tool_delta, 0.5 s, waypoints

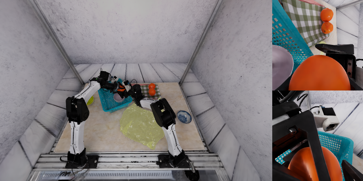R -136 629 572, -83 11 54, 55 6 83, 94. L -133 631 568, 81 56 18, 59 -80 -13, 63. Camera 804, -1 75 66, 100 1 0

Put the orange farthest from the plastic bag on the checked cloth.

R501500499500501499501 L500501500500500500487
